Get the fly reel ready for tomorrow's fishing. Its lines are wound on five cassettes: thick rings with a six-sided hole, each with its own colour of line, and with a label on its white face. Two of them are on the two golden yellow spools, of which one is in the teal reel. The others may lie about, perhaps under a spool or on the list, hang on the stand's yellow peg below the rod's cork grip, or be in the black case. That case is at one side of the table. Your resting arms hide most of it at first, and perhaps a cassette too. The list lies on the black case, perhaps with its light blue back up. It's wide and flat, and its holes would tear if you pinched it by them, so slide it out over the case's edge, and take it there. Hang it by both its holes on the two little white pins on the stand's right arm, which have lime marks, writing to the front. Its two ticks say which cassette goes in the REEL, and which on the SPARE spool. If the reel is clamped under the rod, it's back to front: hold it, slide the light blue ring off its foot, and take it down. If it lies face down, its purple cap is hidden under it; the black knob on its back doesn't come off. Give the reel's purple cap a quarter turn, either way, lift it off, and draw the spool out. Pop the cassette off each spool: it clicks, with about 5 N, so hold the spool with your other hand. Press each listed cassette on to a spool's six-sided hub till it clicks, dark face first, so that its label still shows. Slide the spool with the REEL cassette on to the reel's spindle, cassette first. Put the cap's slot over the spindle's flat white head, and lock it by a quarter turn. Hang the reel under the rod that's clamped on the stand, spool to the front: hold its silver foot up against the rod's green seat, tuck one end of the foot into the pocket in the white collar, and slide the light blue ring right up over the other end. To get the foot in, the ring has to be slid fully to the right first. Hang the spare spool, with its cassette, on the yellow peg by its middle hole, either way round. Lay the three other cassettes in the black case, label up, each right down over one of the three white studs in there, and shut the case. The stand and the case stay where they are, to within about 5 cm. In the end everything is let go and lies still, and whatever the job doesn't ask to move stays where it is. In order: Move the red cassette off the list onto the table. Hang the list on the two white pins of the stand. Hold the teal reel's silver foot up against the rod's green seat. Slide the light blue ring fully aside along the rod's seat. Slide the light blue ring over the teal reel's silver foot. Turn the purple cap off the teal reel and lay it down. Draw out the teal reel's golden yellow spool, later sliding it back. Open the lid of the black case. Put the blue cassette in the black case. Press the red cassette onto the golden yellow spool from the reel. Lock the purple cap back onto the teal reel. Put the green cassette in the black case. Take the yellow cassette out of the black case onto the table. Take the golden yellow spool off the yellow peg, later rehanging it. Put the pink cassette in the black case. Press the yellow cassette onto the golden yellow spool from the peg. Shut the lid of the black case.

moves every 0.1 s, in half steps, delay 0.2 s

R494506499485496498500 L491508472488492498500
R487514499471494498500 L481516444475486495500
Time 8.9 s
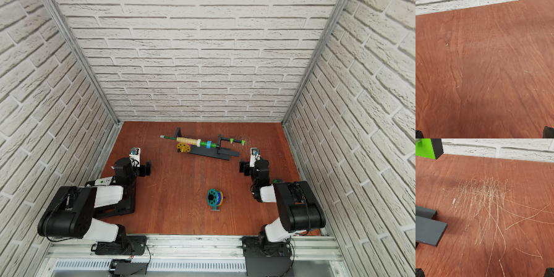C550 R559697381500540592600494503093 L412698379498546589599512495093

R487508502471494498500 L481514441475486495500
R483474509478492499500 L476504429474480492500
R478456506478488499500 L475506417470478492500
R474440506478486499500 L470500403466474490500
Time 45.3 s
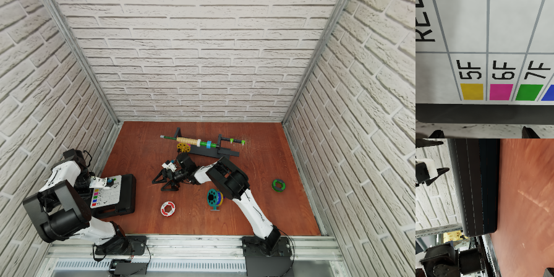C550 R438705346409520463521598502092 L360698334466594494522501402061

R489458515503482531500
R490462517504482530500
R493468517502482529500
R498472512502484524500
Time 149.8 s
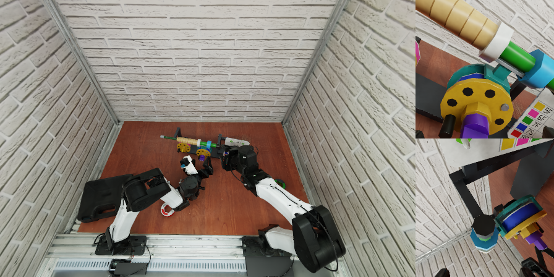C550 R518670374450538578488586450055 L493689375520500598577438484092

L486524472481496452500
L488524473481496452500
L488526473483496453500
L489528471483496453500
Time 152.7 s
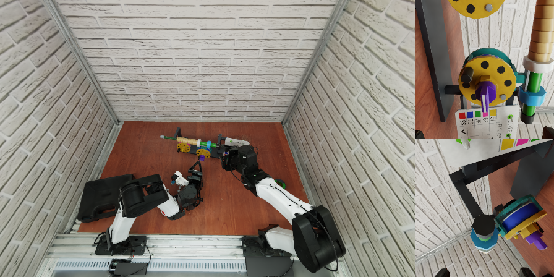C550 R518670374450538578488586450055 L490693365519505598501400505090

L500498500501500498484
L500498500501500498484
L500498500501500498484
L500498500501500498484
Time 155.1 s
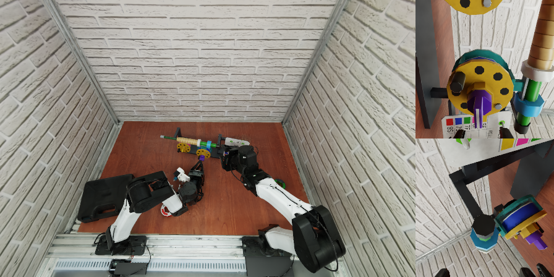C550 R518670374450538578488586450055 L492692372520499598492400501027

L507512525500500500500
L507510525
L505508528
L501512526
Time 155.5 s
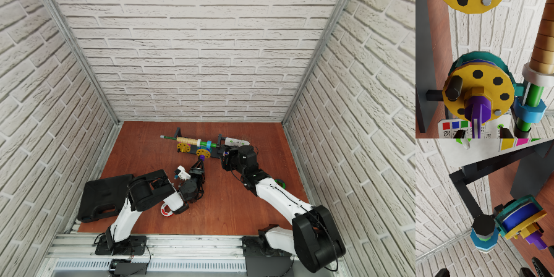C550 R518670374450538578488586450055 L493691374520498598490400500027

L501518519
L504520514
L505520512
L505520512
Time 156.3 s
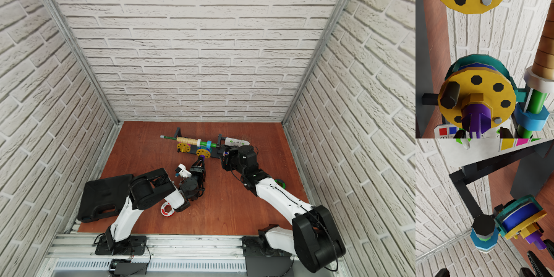C550 R518670374450538578488586450055 L493693377520498598491400500027

hold
hold
L500500500500500500495
L498500499500498500495
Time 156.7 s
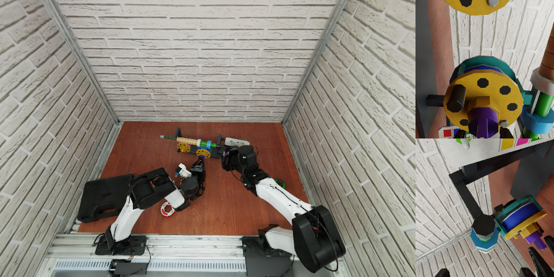C550 R518670374450538578488586450055 L493693377521499598491400501027

L500500500500500500490
L500500500500498500490
L498500499500498500491
L498500499500500500493
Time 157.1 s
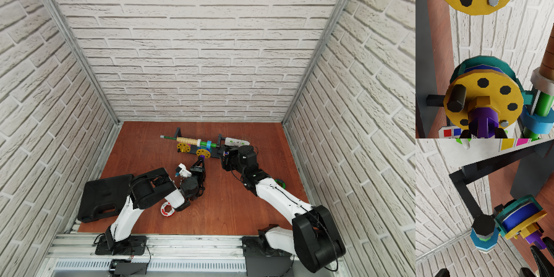C550 R518670374450538578488586450055 L494693377521499598491400501014

L498500499500500500494
L498500499500500500495
L498500499500500500495
L498500499500500500495
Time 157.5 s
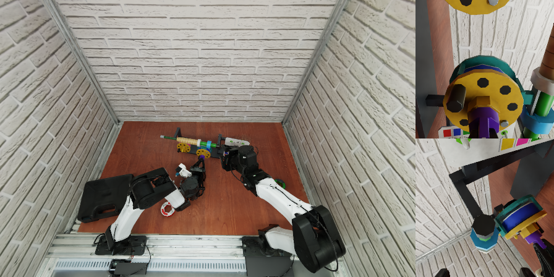C550 R518670374450538578488586450055 L494693377521499598491400500006

L498500499500500500495
L498500499500500500505
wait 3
L498500499505498516500
L498500499507498532500
L498500499514498561500
L500500500517498583500
L500500500522498600500
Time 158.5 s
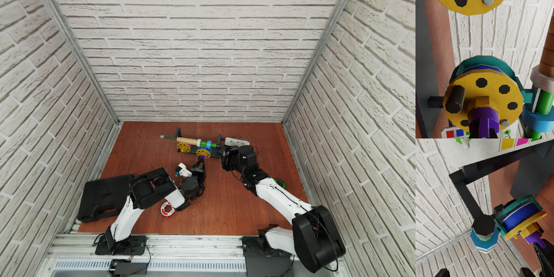C550 R518670374450538578488586450055 L494693377521499598502400498006

L500500500522498607500
L498500499524496612500
L498500499525496615500
L498498499524496617500
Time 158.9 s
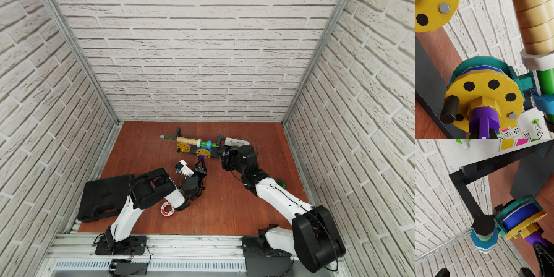C550 R518670374450538578488586450055 L493693377520499598546412489006

L500498500524496617500
L501500498524498617500
L500498500524498617500
L501498498521498601500
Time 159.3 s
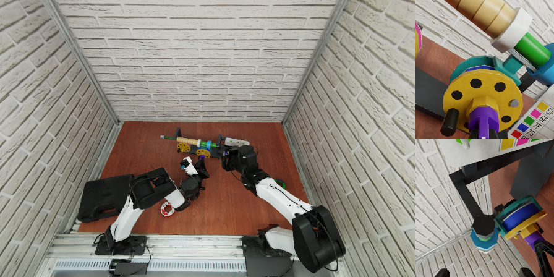C550 R518670374450538578488586450055 L493693377521499598584450482006

L500498500518498586500
L500498500513498558500
L501498498509498537500
L501498498505500519500
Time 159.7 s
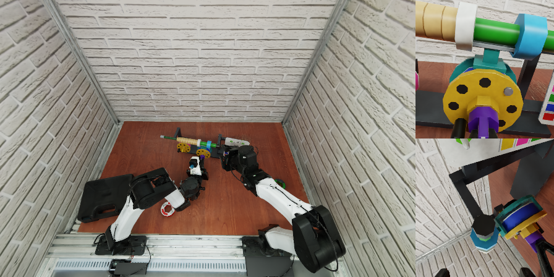C550 R518670374450538578488586450055 L493693377521499598597490479006

L501498498503500511500
L501498498503500506500
hold
hold
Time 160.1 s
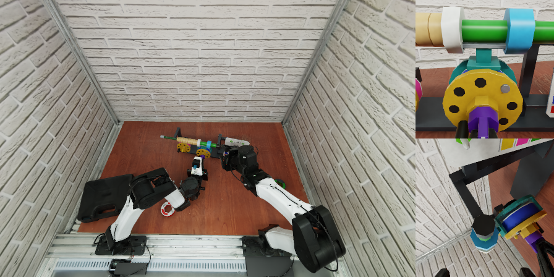C550 R518670374450538578488586450055 L493693377521499598598498479006

hold
hold
hold
hold
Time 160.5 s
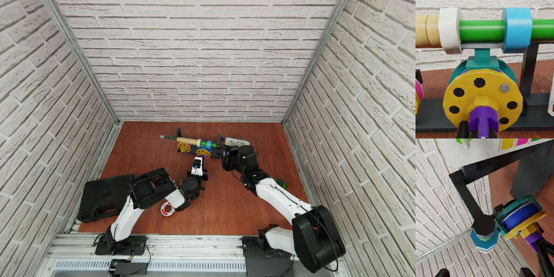C550 R518670374450538578488586450055 L493693377521498598598500479006

hold
R500500500501500498537 L498498499
R500500500501500498537 L497498496
R500500500501500498520 L496498491
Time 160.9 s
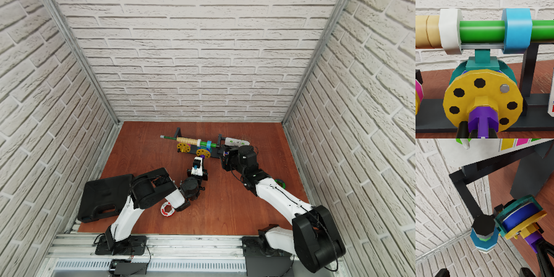C550 R518670374450538578488586450072 L493693377521498598598500479006

L495496488
L492496482499498497500
L492494477
L488500468497494498500
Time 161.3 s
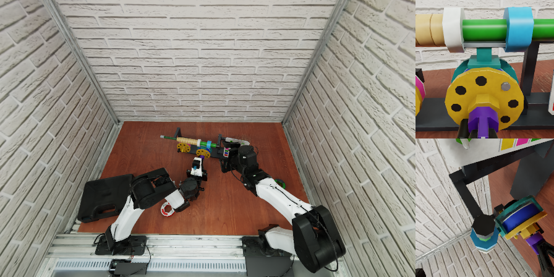C550 R518670374450538578488586450092 L493693376521498598598500479006

L488500464497494498500
L481506448486492497500
L476512436477490496500
L469510441466482490500
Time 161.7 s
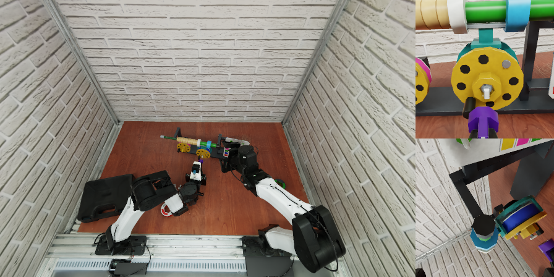C550 R518670374450538578489586451092 L491698370519503598598503481006

L464508454459476486500
L459510470456470484500
L449522476452466487500
L451526477452466487500
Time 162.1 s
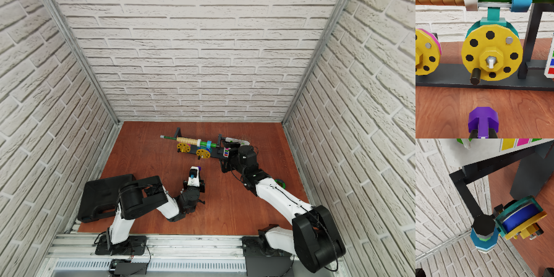C550 R518670374450538578489586451092 L487697362513517598599494488006

L455522477452466487500
L456512475453466485500
L456508475454466483500
L456506473453468482500
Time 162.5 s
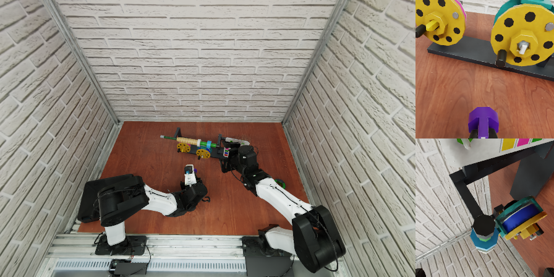C550 R518670374450538578489586451092 L483700360501538593599485505006

L456506473453468482500
R502502501 L453502473453468482500
R503504502499502497500 L454498476453466482500
R504508500503504486500 L455496474453468482500
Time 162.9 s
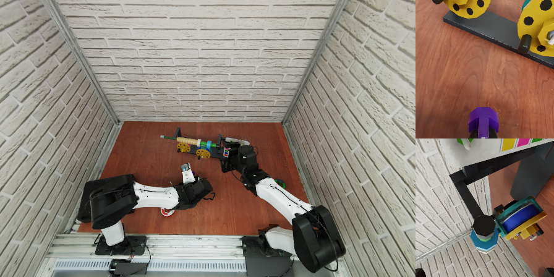C550 R518670374451538578489586451092 L481701358495557582595478521006

R507512499505504475500 L457494474453468482500
R507516499510504462500 L457492471454468483500
R503516495513502452500 L458490472454468483500
R498512495513502448500 L459488470454468483500
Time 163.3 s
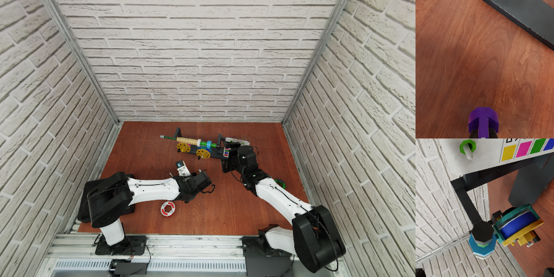C550 R519672375456541580496588452092 L477703356490574567589476540006

R500510496514504446500 L459488470453470482500
R501508498516504447500 L460488468453470482500
R502502501516504447500 L461488467453470482500
R503504504516504447500 L462486465453470482500
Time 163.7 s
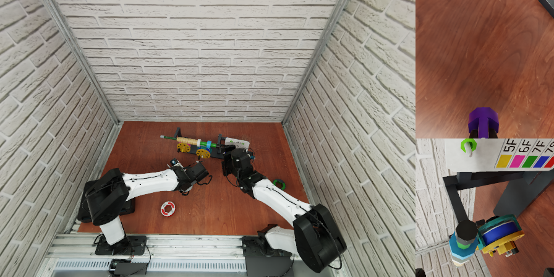C550 R518675372466546582519589458092 L473704355490587549579477556006

R502506505516506447500 L463486463452470484500
R500508504516506447500 L463488463452470484500
R498508503514506446500 L466490462450472483500
R498504503516506447500 L467496465452472484500
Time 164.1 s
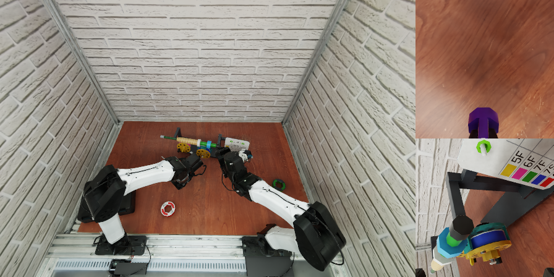C550 R517677371477547585541584465092 L470704354495595530569482571006

R498504503516506447500 L468502468452472484500
R498502503518506448500 L473520475460476489500
R497500505520504449500 L474536481465480492500
R497498505520504449500 L480542482476486498500
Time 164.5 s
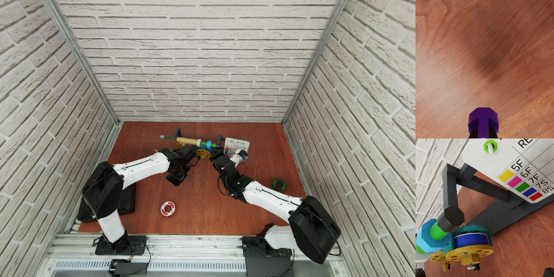C550 R517679370489546588562573470092 L466705354502599512557489581006

R496500503520506449500 L483544481485490503500
R496504500518506448500 L482538476488494505500
R497506498518506448500 L479534472487494507500
R498508499518506448500 L482520476487494507500
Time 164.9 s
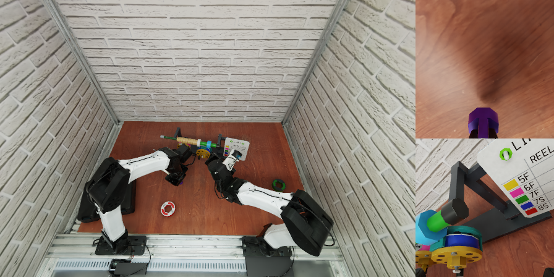C550 R515680369499540592578557476092 L465712354504600506554493584006

R499510497518506448500 L483510477489494508500
R498512495516506447500 L482502479490494506500
R498512492516506447500 L482500479490494506500
R498510492517506450500 L481500478490496506500
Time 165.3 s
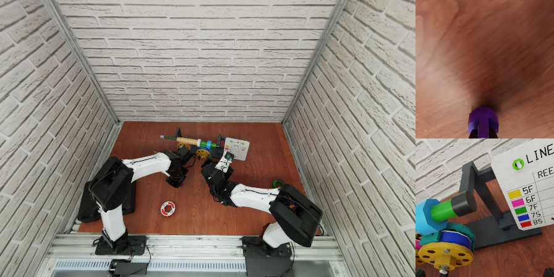C550 R514681369508532594590537480092 L465714353504600505554494584006

R499510490517506450500 L482500476489496508500
R500512491514504459500 L482500476489496508500
R499512493510504471500 L483498481490496506500
R499512493506502478500 L487498486494498503500
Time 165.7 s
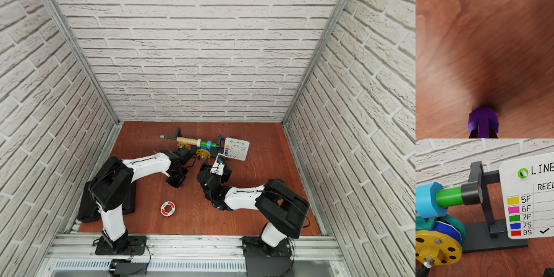C550 R513683368515522596597515481092 L464714352503600503553496584006

R497516494503502483500 L492498493
R496524491501500482500 L497498498
R496526491500500484500
R498524492500500488500 L501496503
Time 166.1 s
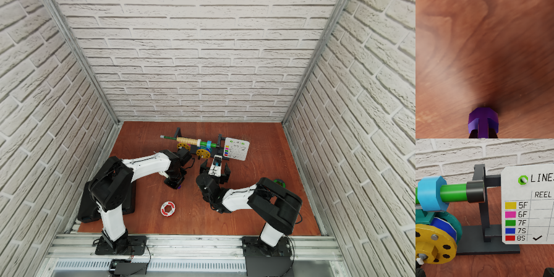C550 R513684367517518597598507481092 L463715350501600500553500585006

R498516495501502494500 L503498504
R500512496 L503496504
R500514496 L503498502
R498514495 L503496502
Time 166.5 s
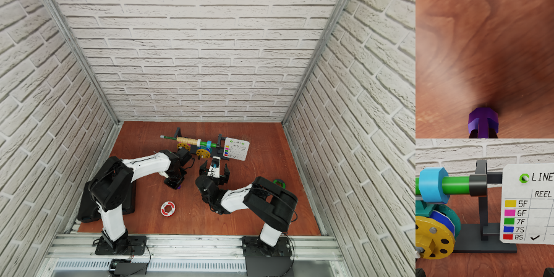C550 R513685367518517597598503481092 L463715350501600500552500585006

R498516495 L502498501
R498514495 L503498504
R499508497 L503498504
L503498504
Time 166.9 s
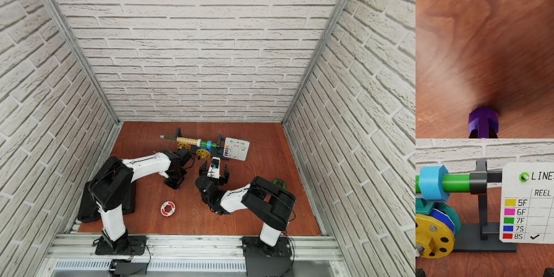C550 R512686366519517597598501481092 L463715350501600500552500585006

L503498502
L503498502
L501498503
L502498501
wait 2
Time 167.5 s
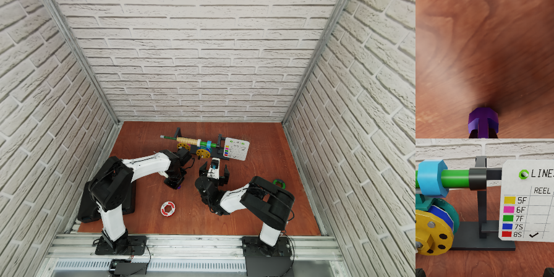C550 R512686366519517597598501481092 L463715350501600500552499585006

hold
L500498500500500500520
L500498500500500500520
L500500500500500500514
hold
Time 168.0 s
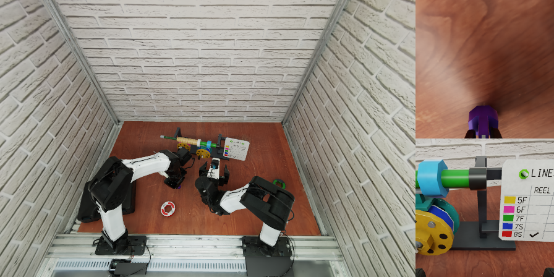C550 R512686366519517597598501481092 L463714350501600500552499585025

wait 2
R500500500 L499500497
R502500501501500503500 L496500495498500503500
R486504504502502513500 L493486492
R470508508503504523500 L492474489495502504500
R443510516506504533500 L485450489495506504500
R423508523509506542500 L482432495498512503500
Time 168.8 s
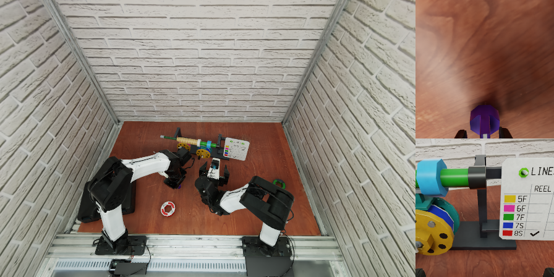C550 R511688366519517597598505480092 L462714350501600500552500585026

R442504518507506532500 L487442499499512502500
R447504516506504526500 L465444501502518501500
R449504517506504522500 L443450500502526501500
R446504518505504519500 L436456499502528501500
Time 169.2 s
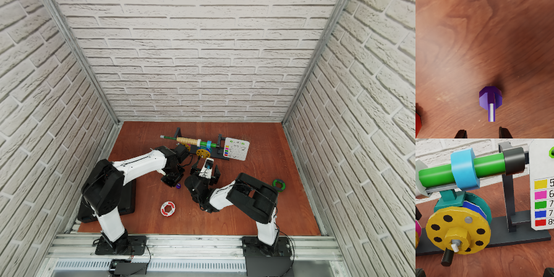C550 R500690369517517597595522480092 L461705349502600501556499583026

R461502512502502513500 L428460489503532504500
R485498506502502505500 L424468480500536504500
R501496503 L417472476500536504500
R501496503 L413472471502536505500
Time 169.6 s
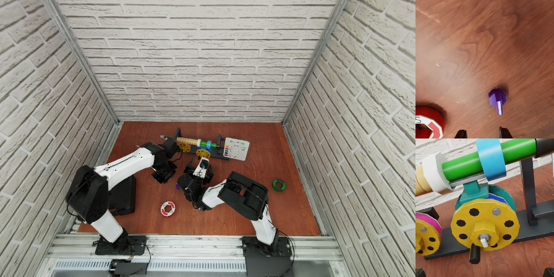C550 R493691371516516597593531480092 L450697350504600504565494576026

R501496503 L416472466504538505500
R501496503 L419476461503540506500
R501496503 L420480459503542506500
R501498503 L422484456502542508500
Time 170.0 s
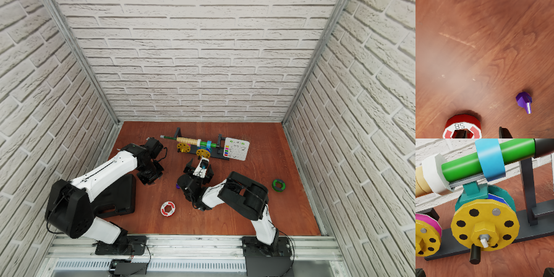C550 R494691371516516597593531479092 L437691345504600508575492566026

R499498502 L424488452502542508500
L428490445504542509500
L429494442506540510500
L435496440505538512500
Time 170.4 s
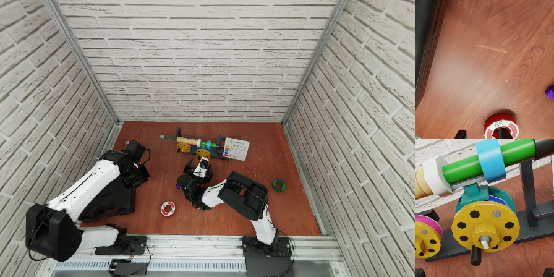C550 R493690371517516597593531479092 L424688338503599512584491553026

L439502438504538514500
L446506442504536514500
L451510445502534513500
L464508461500528512500
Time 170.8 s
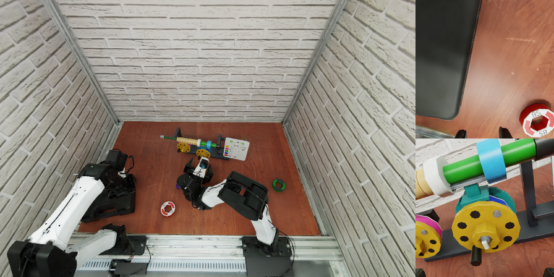C550 R493690371517516597593530479092 L414687328501599517591492541026

L474510469500526512500
L480512475499522511500
L480512475500518509500
L481510480500514509500
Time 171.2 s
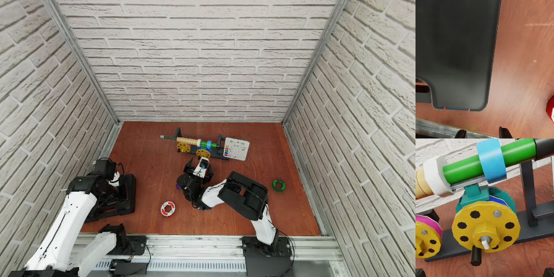C550 R493690371517516597593530479092 L410688321499598519595495531026

L484508484500514509500
L486508488499512506500
L486508488499510506500
L486508488499510506500
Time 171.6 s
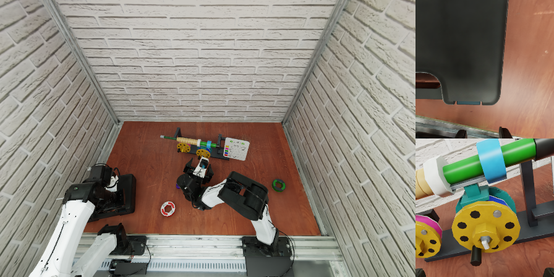C550 R493690371517516597593530479092 L408689318498598521597497526026

L488508489499510506500
L490504494500508504500
L494504499498506503500
L496502503
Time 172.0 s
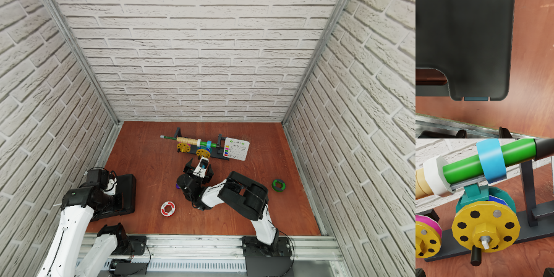C550 R493690371517516597593530479092 L406690316496597522597498523026

L497504505
L497504505
L497504505
L497502505
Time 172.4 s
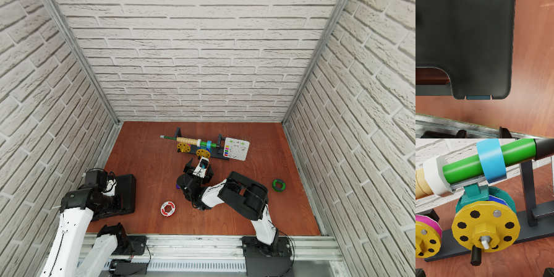C550 R493690371517516597593530479092 L406689315496597522597499522026

L497500505
L497500505
L497498505
L498498503
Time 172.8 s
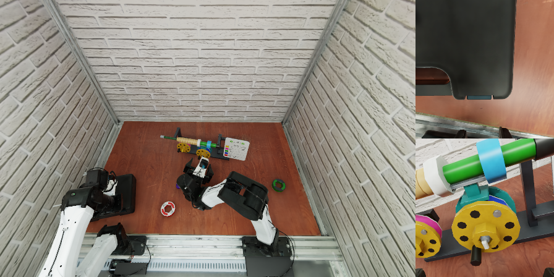C550 R493690371517516597593530479092 L406690315496598521598500521026

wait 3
R500500512
R499500522499498502500
R499502538
R500502548
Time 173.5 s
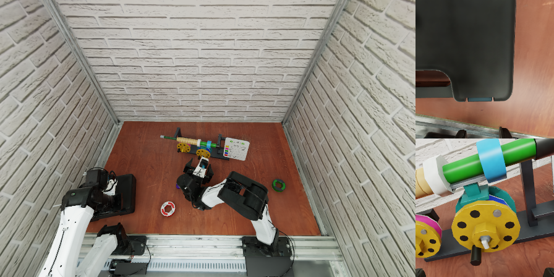C550 R493691372517516597593530479092 L405690316496598521598500521026

R498502540
R496502535500494500500
R495498529502494501500
R493496528502494501500
